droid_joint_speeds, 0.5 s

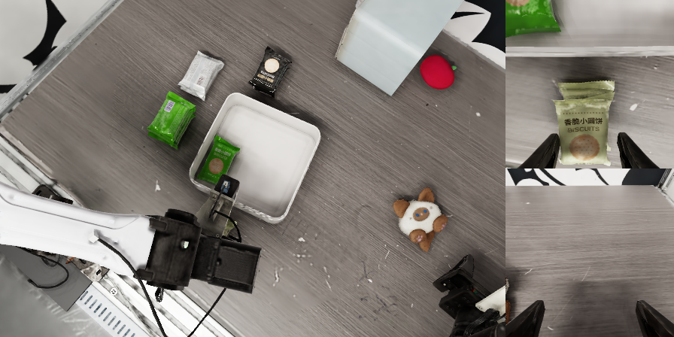R joints 1 92 21 42 4 1, 378 -308 52, 87 -5 -49, -5 -100 2, 85. L joints -64 87 49 -49 -11 -76, 141 96 40, 19 5 -98, 22 -97 0, 54. Camera 145 5 763, 19 15 -97, 62 -79 0

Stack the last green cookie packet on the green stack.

[0.00, 0.00, 0.00, 0.00, 0.00, 0.00, 0.00, 0.09, -0.18, 0.41, -0.56, 0.00, 0.09, 0.35]
